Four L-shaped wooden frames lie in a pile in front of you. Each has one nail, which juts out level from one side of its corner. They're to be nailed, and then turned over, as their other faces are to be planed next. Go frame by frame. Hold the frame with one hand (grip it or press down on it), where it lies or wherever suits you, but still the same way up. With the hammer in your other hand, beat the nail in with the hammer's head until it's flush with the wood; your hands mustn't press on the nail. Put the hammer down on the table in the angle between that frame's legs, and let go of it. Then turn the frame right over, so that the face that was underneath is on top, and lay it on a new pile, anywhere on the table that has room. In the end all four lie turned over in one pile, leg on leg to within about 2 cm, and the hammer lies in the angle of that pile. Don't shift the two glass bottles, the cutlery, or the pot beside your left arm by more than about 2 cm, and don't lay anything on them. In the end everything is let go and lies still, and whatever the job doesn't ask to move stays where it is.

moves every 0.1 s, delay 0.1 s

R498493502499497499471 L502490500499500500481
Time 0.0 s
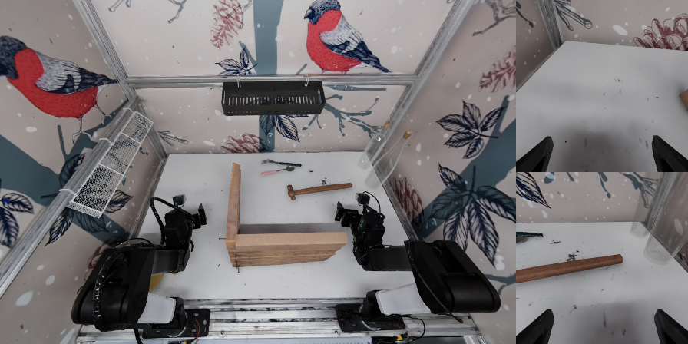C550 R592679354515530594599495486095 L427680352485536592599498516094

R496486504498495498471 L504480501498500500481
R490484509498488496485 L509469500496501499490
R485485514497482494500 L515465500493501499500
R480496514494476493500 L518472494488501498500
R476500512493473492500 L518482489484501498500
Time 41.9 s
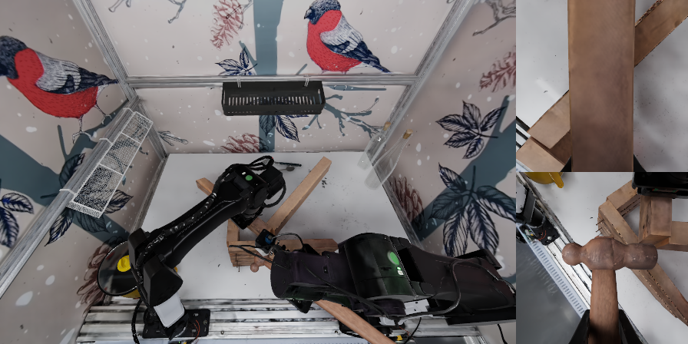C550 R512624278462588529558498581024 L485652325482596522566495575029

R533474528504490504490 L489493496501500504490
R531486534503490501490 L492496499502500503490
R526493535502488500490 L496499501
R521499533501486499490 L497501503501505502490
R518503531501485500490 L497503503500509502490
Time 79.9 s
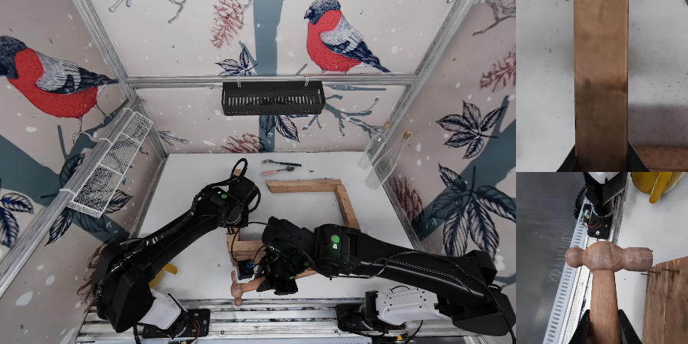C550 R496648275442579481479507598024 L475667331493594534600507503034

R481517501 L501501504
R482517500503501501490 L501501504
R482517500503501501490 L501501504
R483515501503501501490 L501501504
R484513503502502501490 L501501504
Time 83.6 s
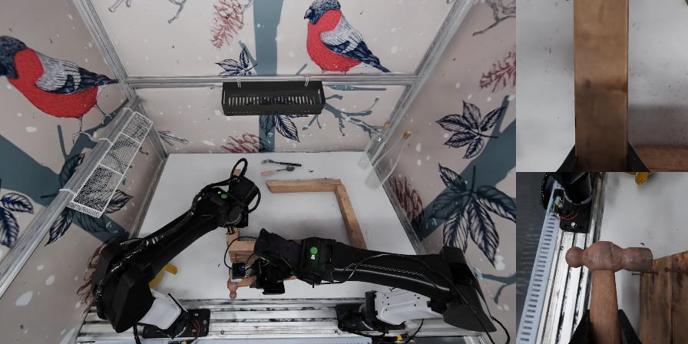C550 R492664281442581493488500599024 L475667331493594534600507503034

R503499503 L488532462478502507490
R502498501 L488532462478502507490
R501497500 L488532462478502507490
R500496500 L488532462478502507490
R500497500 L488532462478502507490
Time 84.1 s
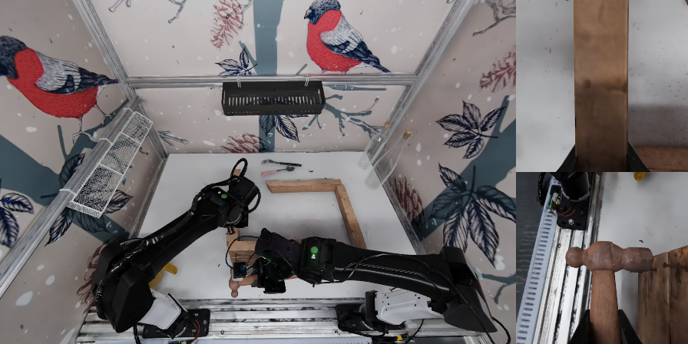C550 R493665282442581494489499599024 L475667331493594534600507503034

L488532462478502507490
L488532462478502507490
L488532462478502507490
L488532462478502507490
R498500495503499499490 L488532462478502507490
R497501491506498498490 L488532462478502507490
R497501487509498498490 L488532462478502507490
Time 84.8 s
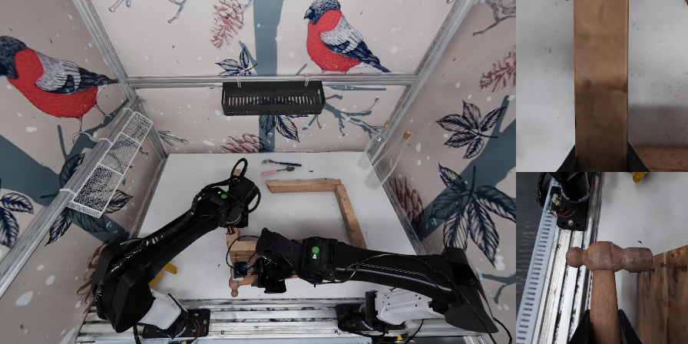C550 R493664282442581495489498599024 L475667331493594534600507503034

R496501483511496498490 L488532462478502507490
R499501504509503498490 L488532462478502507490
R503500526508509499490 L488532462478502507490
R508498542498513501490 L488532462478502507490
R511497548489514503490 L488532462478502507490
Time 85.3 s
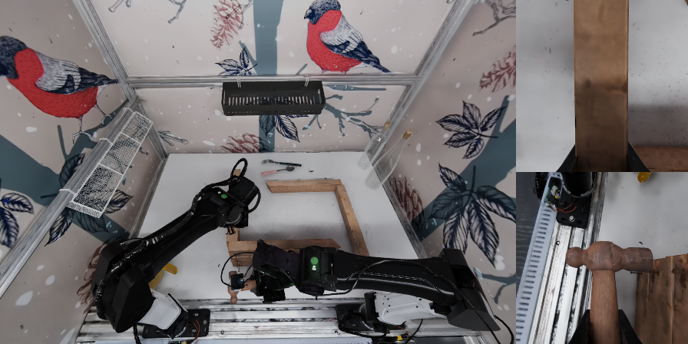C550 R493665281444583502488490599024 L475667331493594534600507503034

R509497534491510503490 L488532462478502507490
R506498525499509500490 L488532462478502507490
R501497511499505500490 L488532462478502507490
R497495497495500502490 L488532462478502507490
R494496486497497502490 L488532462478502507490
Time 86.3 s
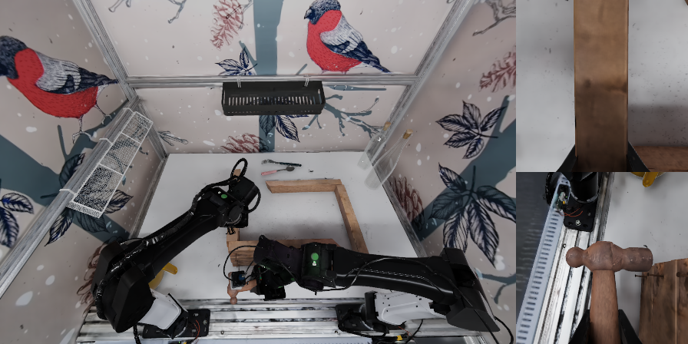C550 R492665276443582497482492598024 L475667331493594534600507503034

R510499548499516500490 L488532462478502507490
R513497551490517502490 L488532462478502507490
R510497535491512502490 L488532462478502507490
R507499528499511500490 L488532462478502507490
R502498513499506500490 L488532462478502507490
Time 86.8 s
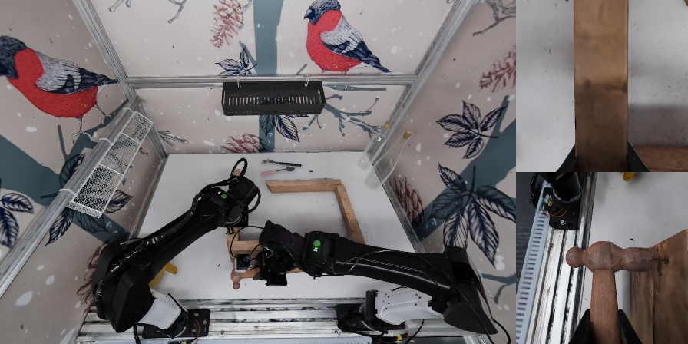C550 R494664286440580494491501600024 L475667331493594534600507503034

R498496499495501502490 L488532462478502507490
R495497488497498501490 L488532462478502507490
R492498478501496500490 L488532462478502507490
R493501476509496497490 L488532462478502507490
R494504476516497495490 L488532462478502507490
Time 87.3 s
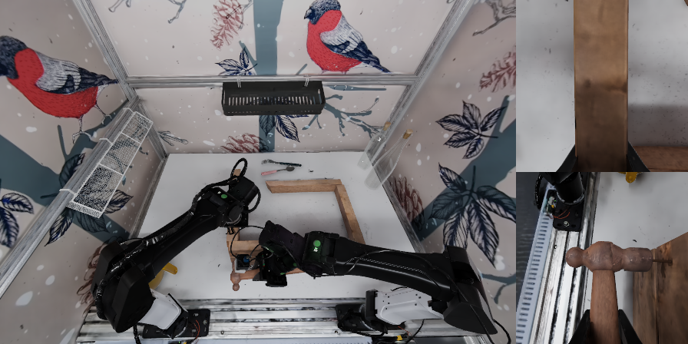C550 R494664284441580493489500599024 L475667331493594534600507503034

R499503503515505496490 L488532462478502507490
R504501529511512497490 L488532462478502507490
R510499547499516500490 L488532462478502507490
R513497552490517502490 L488532462478502507490
R510497535491512502490 L488532462478502507490
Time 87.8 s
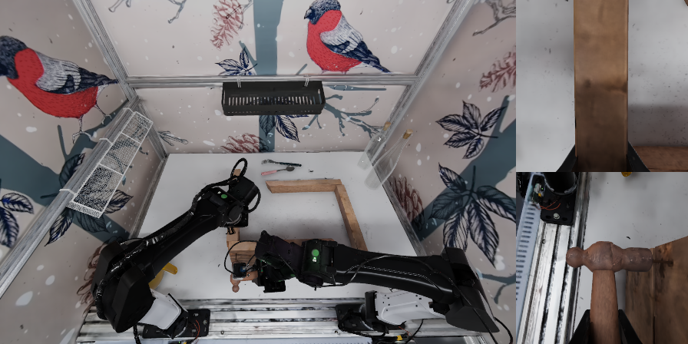C550 R494665286442582500492495600024 L475667331493594534600506503034

R508499530499512500490 L488532462478502507490
R502497515499507500490 L488532462478502507490
R498495501495502502490 L488532461478502507490
R495496490498499501490 L488532461478502507490
R492498480501496500490 L488532462478502507490
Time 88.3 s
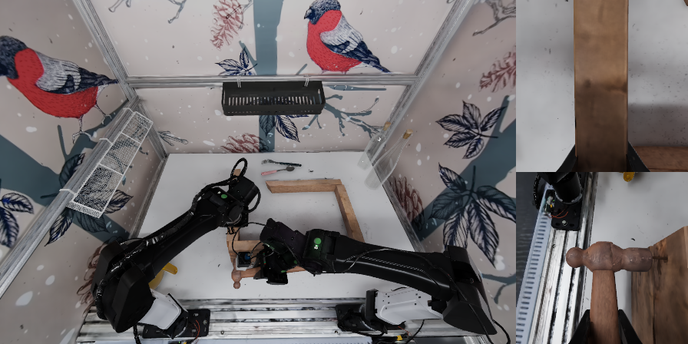C550 R495664286440580493491502600024 L475667331493594534600506503034

R492501478510497498490 L488532462478502507490
R493503478516497495490 L488532461478502507490
R499503503515505496490 L488532461478502507490
R504501529511512497490 L488532462478502507490
R510499547500517500490 L488532462478502507490
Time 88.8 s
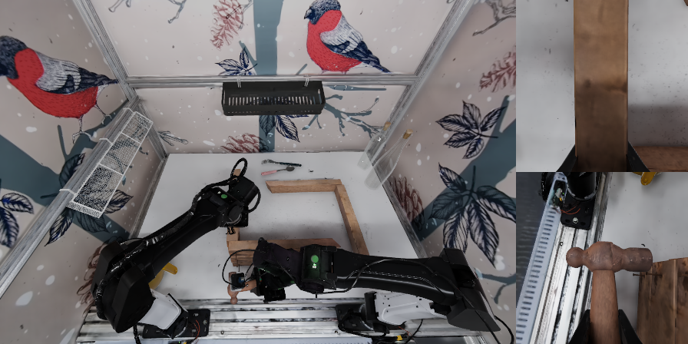C550 R493665280443582501487490599024 L475667331493594534600506503034

R514497551490517502490 L488532462478502507490
R510497536491512502490 L488532461478502507490
R509499532499512500490 L488532461478502507490
R503498517500508500490 L488532461478502507490
R498496503496503502490 L488532461478502507490
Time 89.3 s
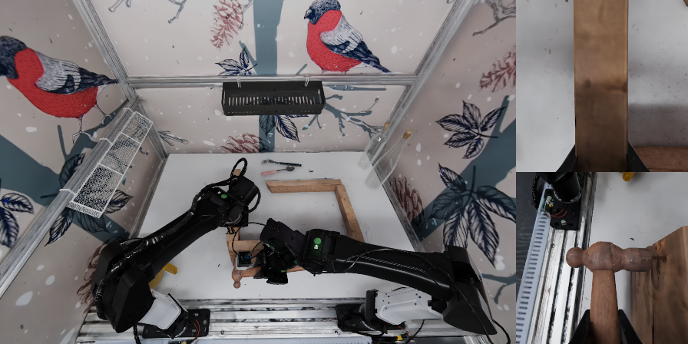C550 R495664287440580493491502600024 L475667331493594534600506503034

R495497492498500501490 L488532461478502507490
R492498482502497500490 L488532461478502507490
R492501480510497497490 L488532461478502507490
R493503479517498495490 L488532461478502507490
R499503504515505495490 L488532461478502507490
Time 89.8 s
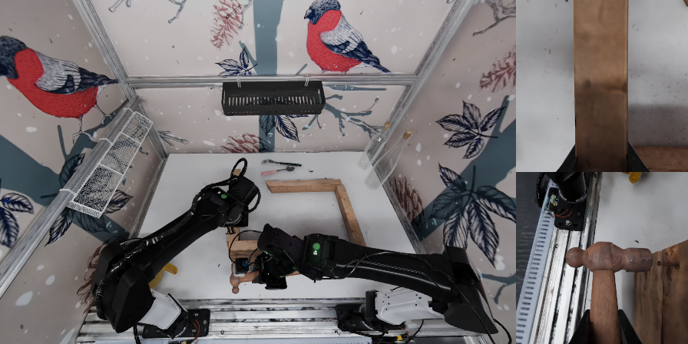C550 R493665281442581496486495599024 L475667331493594534600506503034

R504501530511513497490 L488532461478502507490
R510498547499517500490 L488532461478502507490
R514497551490517503490 L488532461478502507490
R510497535491512503490 L488532461478502507490
R509498535500513500490 L488532461478502507490
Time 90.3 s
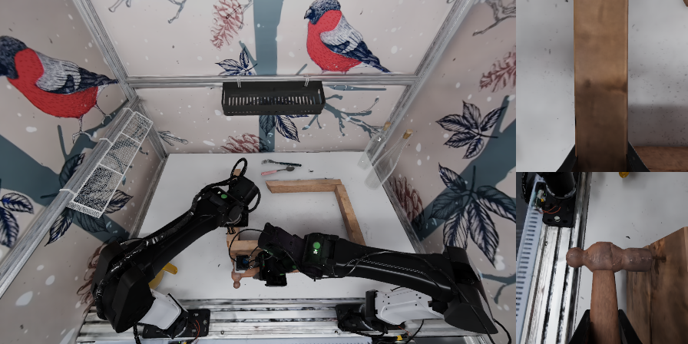C550 R495664287440580495492501600024 L475667332493594534600506503034

R504497520501509499490 L488532461478502507490
R500496509498506501490 L488532461478502507490
R499495506497504501490 L488532461478502507490
R497495499499502500490 L488532461477502507490
R496495493502501499490 L488532461478502507490
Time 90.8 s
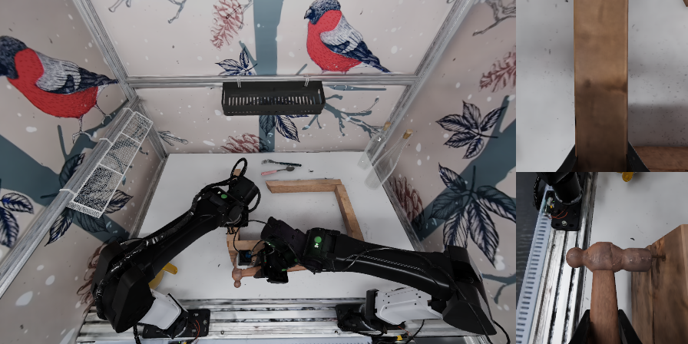C550 R495664287440579492492503600024 L475667332493594534600506503034

R495495489503500499490 L488532461478502507490
R495495491 L488532461478502507490
R495487486502499500490 L488532461477502507490
R495480484502498500490 L488532461478502507490
R496480486 L488532461478502507490
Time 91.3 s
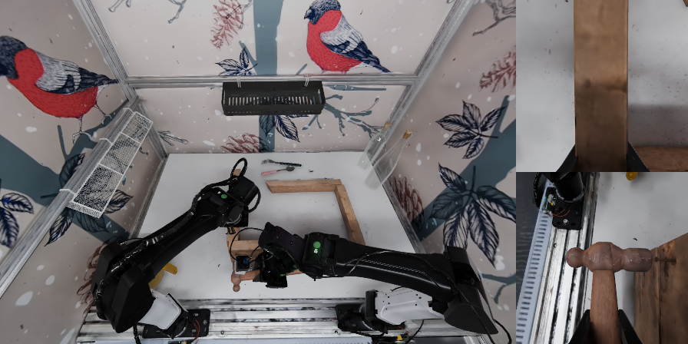C550 R494663283441581494490500599024 L475667332493594534600506503034

R497484491 L488532461478502507490
R500491497 L488532461477502507490
R501496498499502498490 L488532461478502507490
R501496497 L488532461478502507490
R500495497 L488532461478502507490
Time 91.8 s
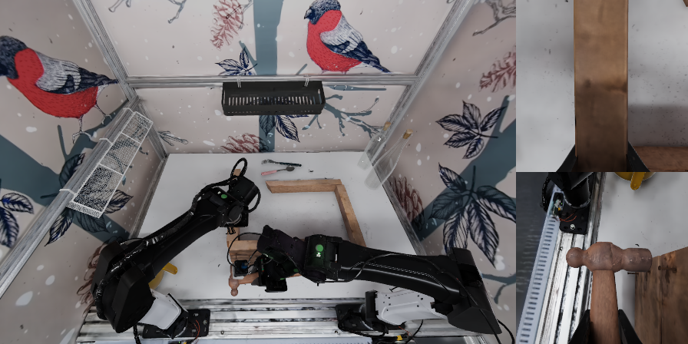C550 R493660282441580495489498599024 L475667332493594534600506503034

R499495497 L488532461478502507490
R499497498 L488532461478502507490
L488532461478502507490
L488532461478502507490
L488532461477502507490
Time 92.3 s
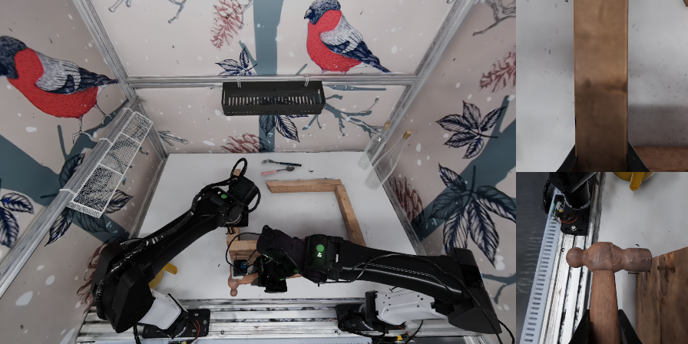C550 R493659281441580495490499599024 L475667332493594534600506503034

L488532461478502507490
L488532461478502507490
R498504497500498500490 L488532461477502507490
R496506494501496501490 L488532461478502507490
R495508493501495502490 L488532461478502507490
R494511493501494502490 L488532461477502507490
R495513494501495502490 L488532461477502507490
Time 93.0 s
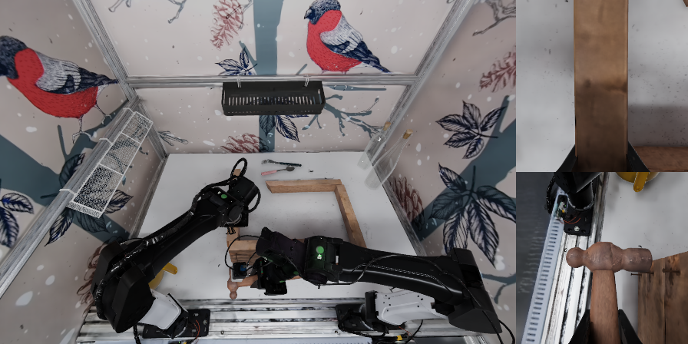C550 R492659280440580494488498599024 L475667332493594534600506503034

R496515493500494501490 L488532461478502507490
R496516492500494501490 L488532461478502507490
R496515492500494501490 L488532461477502507490
R497514494499495501490 L488532461477502507490
R498513495499495500490 L488532461478502507490
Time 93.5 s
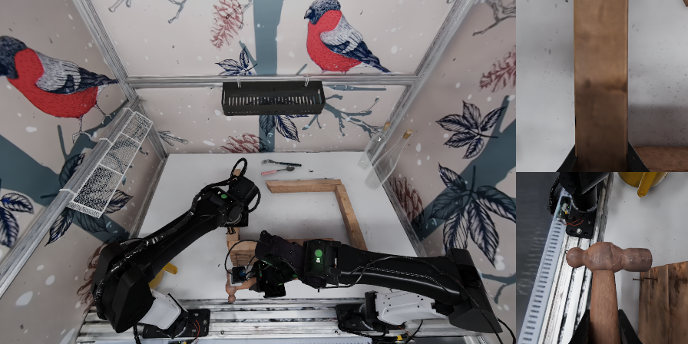C550 R491660278439579493484497599024 L475667332493594535600506503034

R498512496499496500490 L488532461478502507490
R498512497499497500490 L488532461478502507490
R499512497499497500490 L488532461478502507490
R499513497499497499490 L488532461478502507490
R500511497499498499490 L488532461478502507490
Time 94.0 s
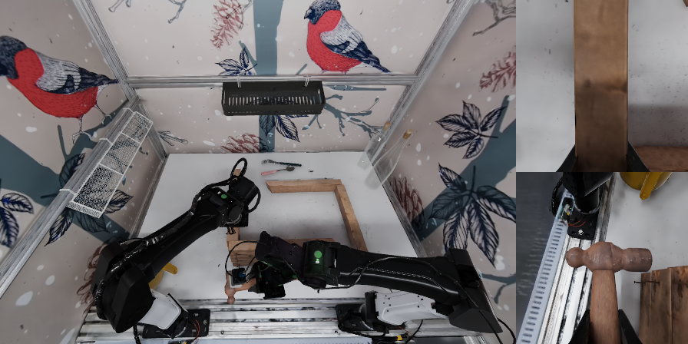C550 R491662278438578491482497598024 L475667332493594535600506503034

R499506499 L488532461477502507490
R499502499 L488532461477502507490
L488532461478502507490
L488532461478502507490
L488532461477502507490
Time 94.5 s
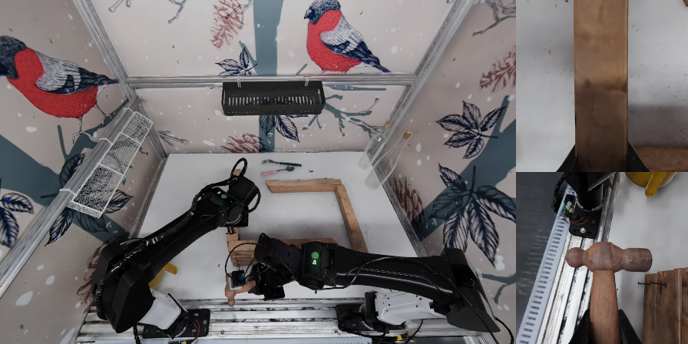C550 R491663277438578490481497598024 L475667332493594535600506503034

L488532461477502507490
L488532461478502507490
R504507500507503496490 L488532461478502507490
R507512499514506493490 L488532461478502507490
R509512515517513492490 L488532461477502507490
R512508535518520493490 L488532461477502507490
R515502553506519497490 L488532461478502507490
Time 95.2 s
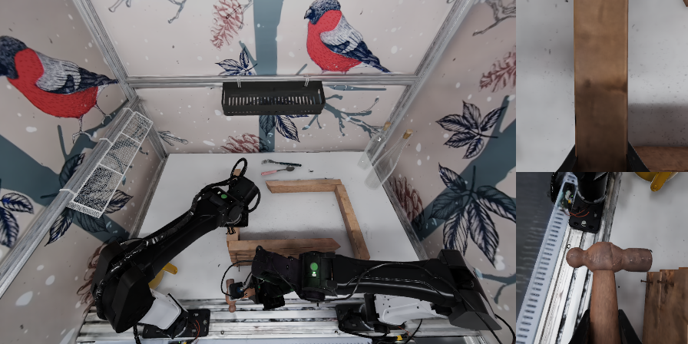C550 R491666276442582501483487598024 L475667332493594535600506503034

R518500558494513500490 L488532461478502507490
R519498557492514501490 L488532461478502507490
R517497546494514501490 L488532461477502507490
R507494527497511502490 L488532461477502507490
R497491514498507504490 L488532461477502507490
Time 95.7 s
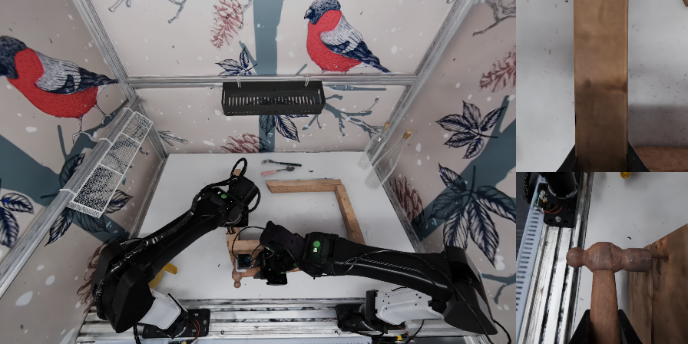C550 R495666287440580495491499600024 L475667332493594535600506503034

R493490500499503504490 L488532461477502507490
R489490487498499505490 L488532461477502507490
R489492474501494503490 L488532461477502507490
R491495463503489501490 L488532461477502507490
R497501472510494496490 L488532461477502507490
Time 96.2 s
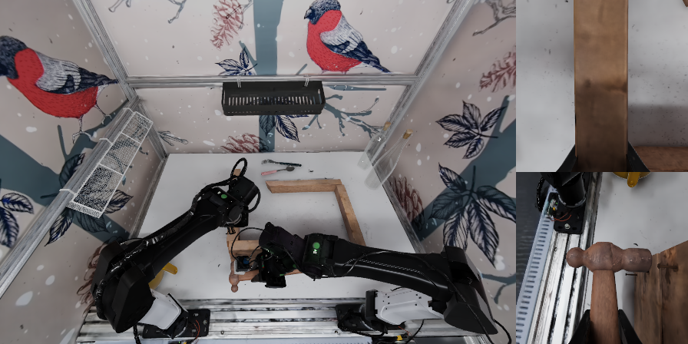C550 R492665280438578490485500599024 L475667332493594535600506503034

R502505488517503493490 L488532461477502507490
R508505518520514492490 L488532461477502507490
R512504541520522492490 L488532461477502507490
R516501555506519496490 L488532461477502507490
R518499558494514500490 L488532461477502507490
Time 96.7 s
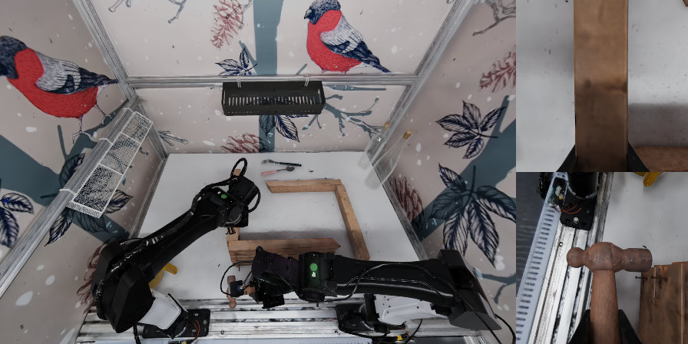C550 R492667280443582506489485598024 L475667332493594535600506503034

R519497557492514501490 L488532461477502507490
R518497545494513501490 L488532461477502507490
R507494527497511502490 L488532461477502507490
R498491514498507504490 L488532461477502507490
R493490500499503504490 L488532461477502507490
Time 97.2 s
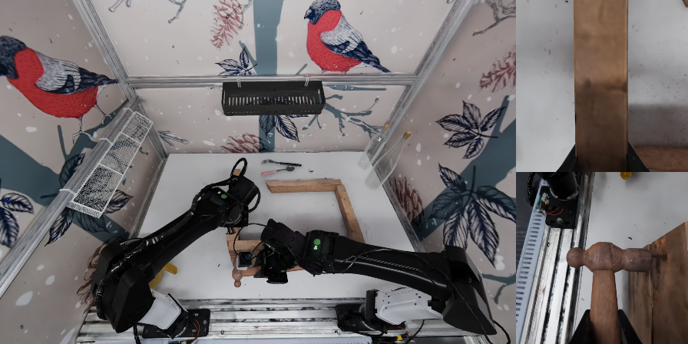C550 R495666288440579495491500600024 L475667332493594535600506503034

R489489487498499505490 L488532460477502507490
R489492475501494503490 L488532460477502507490
R491495464503489501490 L488532461477502507490
R497501472510494496490 L488532461477502507490
R502505488517503493490 L488532461477502507490
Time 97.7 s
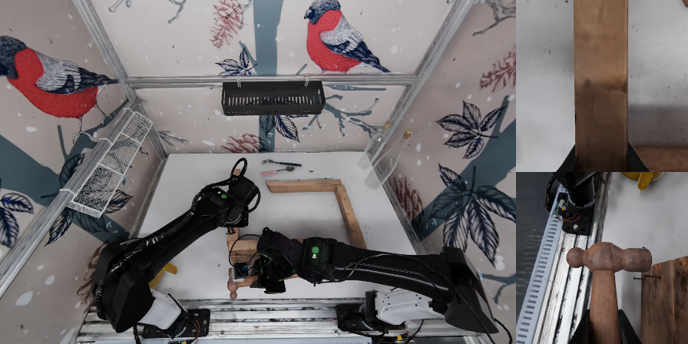C550 R491665277439578489481499598024 L475667332493594535600506503034

R507505518520514492490 L488532461477502507490
R512504541520522492490 L488532460477502507490
R516501554507519496490 L488532461477502507490
R519498558494514500490 L488532461477502507490
R520497557492514501490 L488532461477502507490
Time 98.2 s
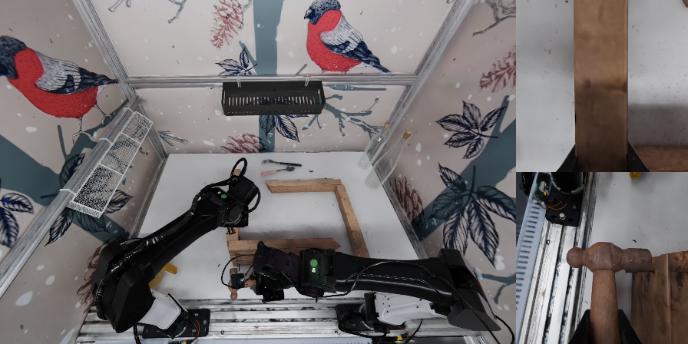C550 R494667287443582507495488599024 L475667332493594535600506503034

R518497546494514501490 L488532461477502507490
R508494528498511502490 L488532460477502507490
R498490515498507504490 L487532460477502507490
R493490501499503504490 L487532460477502507490
R489489488498499505490 L488532460477502507490
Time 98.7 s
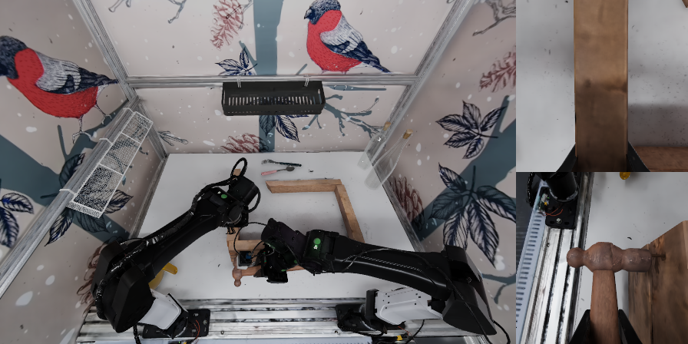C550 R495666288439579495492501600024 L475667332493594535600506503034

R489491475501494503490 L488532460477502507490
R490495464503489501490 L488532460477502507490
R496500472510495496490 L488532460477502507490
R501504488517503493490 L488532460477502507490
R507504518520514492490 L488532460477502507490
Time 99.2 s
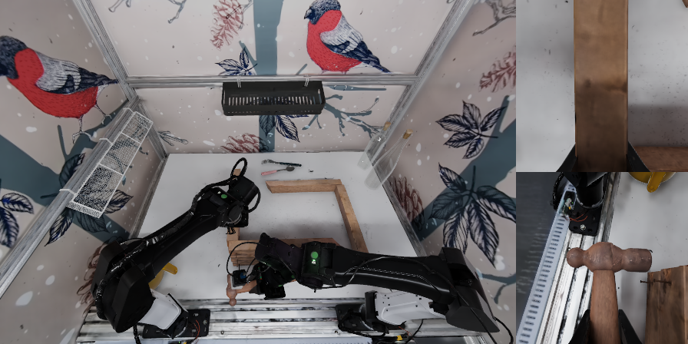C550 R491666276440580492480495598024 L475667332493594535600506503034

R512503541520522493490 L488532460477502507490
R516500554506519496490 L488532460477502507490
R519498558494514500490 L487532460477502507490
R520497556492514501490 L488532460477502507490
R518496546494514501490 L488532460477502507490
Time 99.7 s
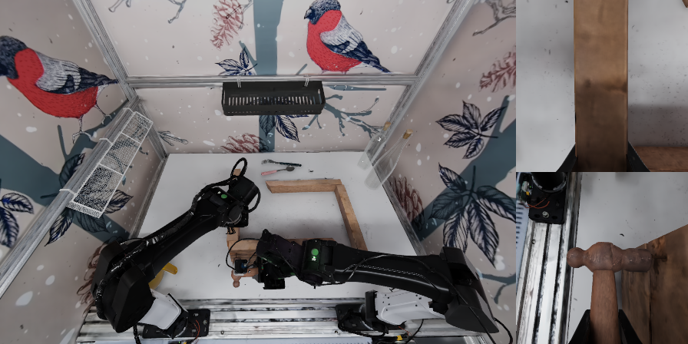C550 R495667288441581501493494600024 L475667332493594535600506503034

R507493528498511502490 L488532460477502507490
R498490515498507504490 L487532460477502507490
R493489501499504504490 L488532460477502507490
R489489488498499505490 L488532460477502507490
R489491476501494503490 L488532460477502507490
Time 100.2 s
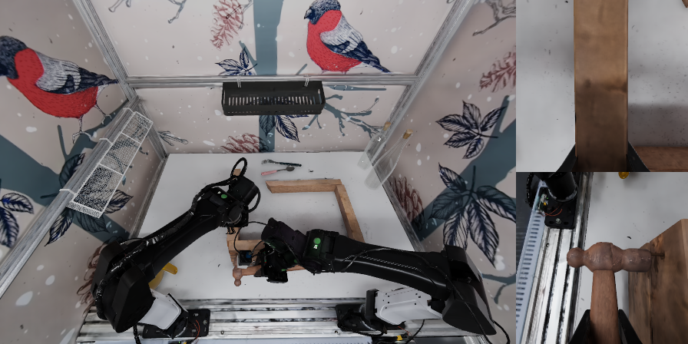C550 R495666288439579495493501600024 L475667332493594535600506503034

R490494465504489501490 L487532460477502507490
R496500472510495497490 L487532460477502507490
R501504487517503493490 L488532460477502507490
R507504518520514493490 L488532460477502507490
R512503541520522493490 L487532460477502507490
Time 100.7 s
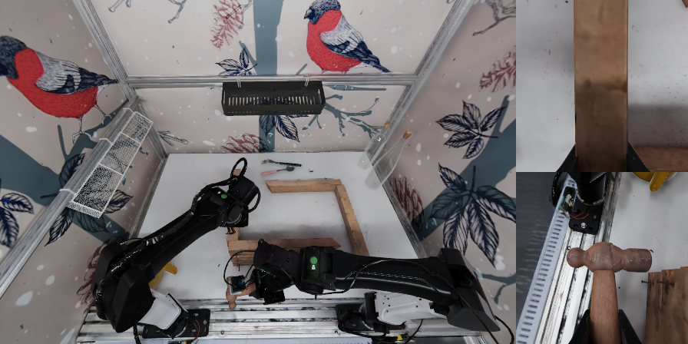C550 R491666276441580494481493598024 L475667332493594535600506503034

R516500555506519496490 L487532460477502507490
R520498558494514500490 L488532460477502507490
R521497556492514501490 L488532460477502507490
R519496545494513501490 L487532460477502507490
R508493528498511502490 L487532460477502508490
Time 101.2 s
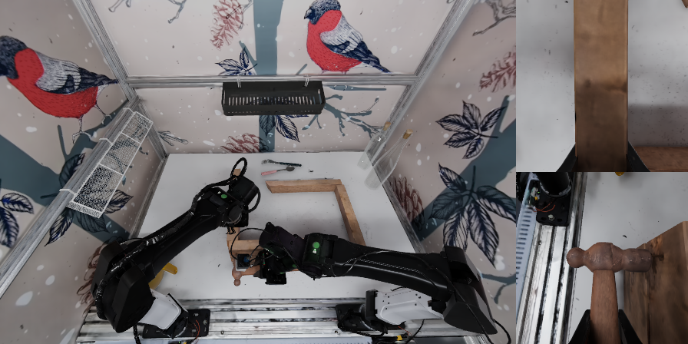C550 R495666289440580498492497600024 L475667332493594535600506503034

R498490515498507504490 L487532460477502508490
R498491515501508503490 L488532460477502507490
R494490505501505504490 L487532460477502507490
R492490496500502504490 L487532460477502508490
R490489490500499504490 L487532460477502508490
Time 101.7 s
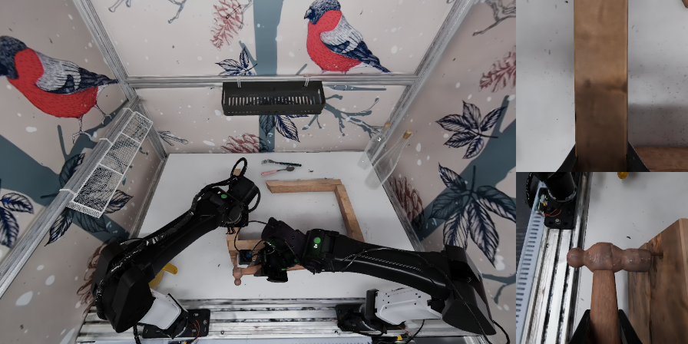C550 R495666289439579495493501600024 L475667332493594535600506503034

R491490492500499504490 L487532460477502507490
R494492489501498502490 L487532460477502507490
R496494490501498501490 L487532460477502508490
R497495488502497501490 L487532460477502508490
R497495490502498501490 L488532460477502507490
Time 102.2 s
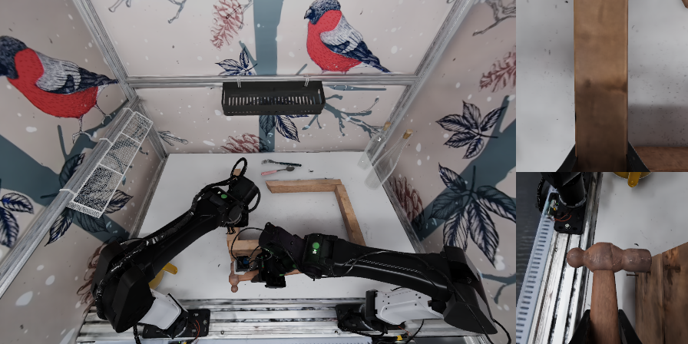C550 R492665283438578492488501599024 L475667332493594535600506503034

R498495493502498500490 L487532460477502507490
R499496494503498500490 L487532460477502507490
R499496495503498500490 L487532460477502508490
R500497494503498500490 L487532460477502508490
R500497497503499500490 L487532460477502507490
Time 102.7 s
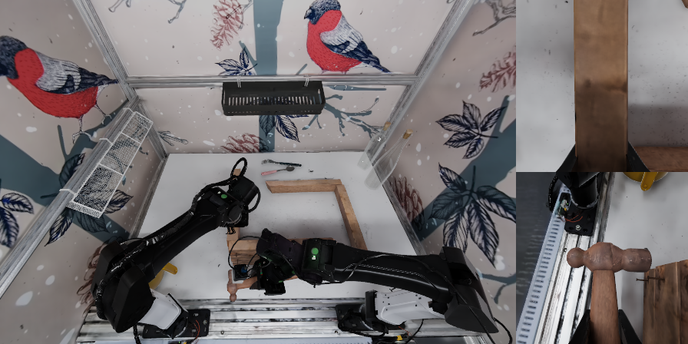C550 R492665280438578489484501599024 L475667332493594535600506503034

R501497500 L487532460477502507490
R501497503 L487532460477502508490
R501497503 L488532460477502508490
R501497503 L487532460477502507490
R501496503 L487532460477502507490
R501496502 L487532460477502508490
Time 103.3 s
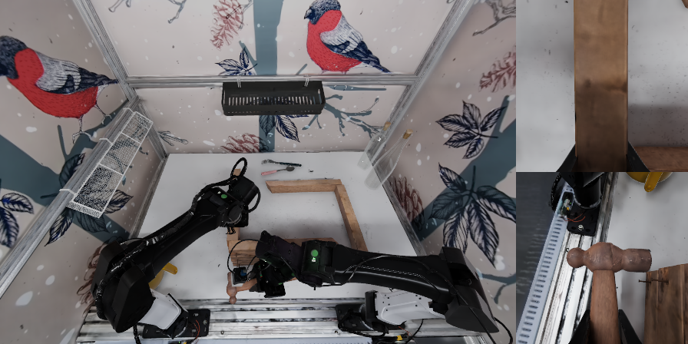C550 R491665279439578490483499598024 L475667332493594535600506503034

R501496501 L488532460477502507490
R501496501 L487532460477502507490
R501496500 L487532460477502508490
R500496500 L487532460477502508490
R500495500 L487532460477502507490
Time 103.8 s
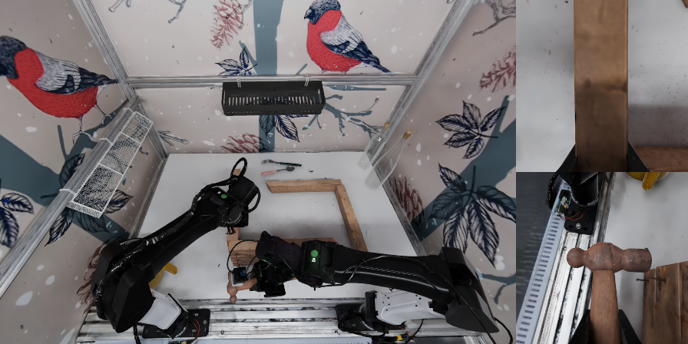C550 R492666279439579491483498599024 L475667332493594535600506503034

R500495500 L487532460477502507490
R499496500 L488532460477502507490
R498496500 L487532460477502507490
R498497500 L487532460477502508490
R498498500 L488532460477502508490
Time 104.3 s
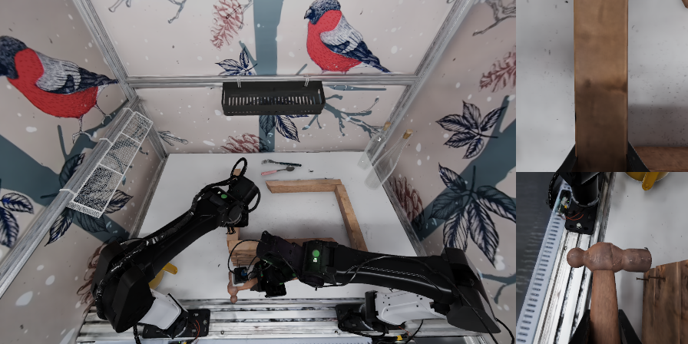C550 R492665279439579491483498599024 L475667332493594535600506503034

L487532460477502507490
L487532460477502507490
L487532460477502507490
R500502500507503497490 L488532460477502508490
R501503499514507493490 L487532460477502508490
R505503515517513492490 L487532460477502507490
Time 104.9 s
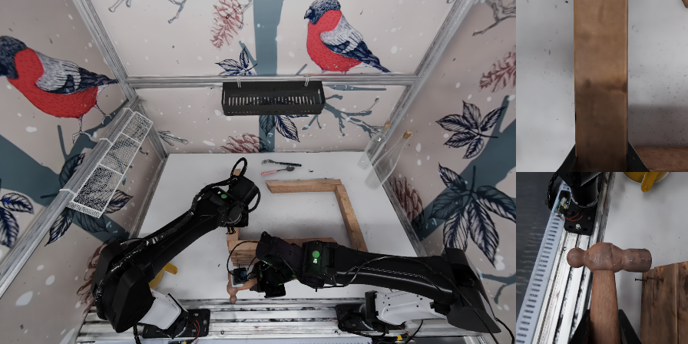C550 R491664278440580495483493598024 L475667332493594535600506503034

R510505534517520492490 L487532460477502507490
R515506551504518496490 L487532460477502507490
R519505557492513499490 L487532460477502508490
R519504555490513501490 L488532460477502507490
R517503544493513501490 L487532460477502507490
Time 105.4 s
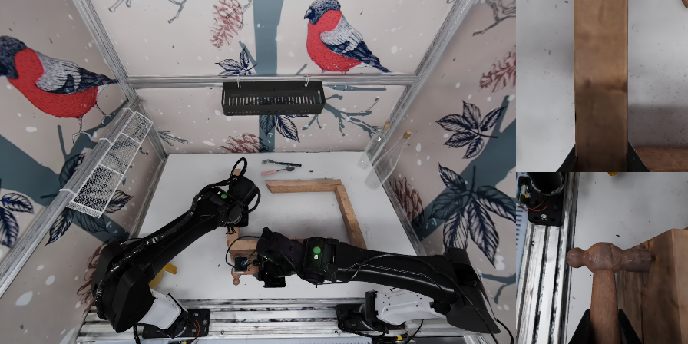C550 R495664289441581502494493600024 L475667332493594535600506503034

R506500528496511502490 L487532460477502508490
R497497515497507504490 L487532460477502507490
R492496501498503504490 L487532460477502508490
R487495487497499505490 L487532460477502508490
R487498474500493503490 L487532460477502507490
